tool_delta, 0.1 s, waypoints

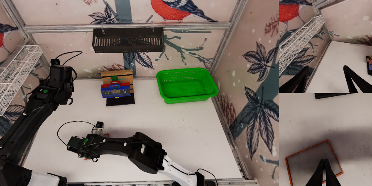R -209 832 346, 4 81 59, 100 2 -9, 3. L -398 541 507, -58 44 69, 81 35 46, 83. Camera 876, -1 77 63, 100 1 0

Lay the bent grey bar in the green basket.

R561531501507488514497 L499500500500500500501
